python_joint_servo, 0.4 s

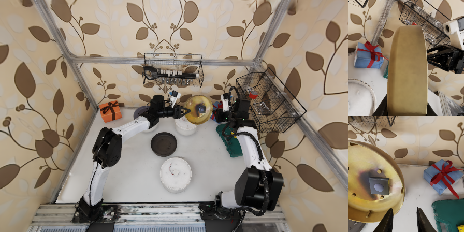R joints -11 82 73 -25 -23 -5, 428 -321 283, 82 24 -52, 19 -97 -14, 33. L joints -35 130 108 13 42 -26, 455 -154 269, 21 -97 -12, -82 -24 53, 35. Camera -117 -52 863, 66 -3 -75, -3 -100 2
right.servo_j([-0.192, 1.429, 1.276, -0.439, -0.397, -0.091])
right.gripper.move(0.033)
left.servo_j([-0.617, 2.264, 1.893, 0.220, 0.733, -0.453])
left.gripper.move(0.035)

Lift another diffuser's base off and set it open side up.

right.servo_j([-0.168, 1.454, 1.283, -0.406, -0.342, -0.069])
left.servo_j([-0.617, 2.268, 1.893, 0.221, 0.733, -0.450])
left.gripper.move(0.020)
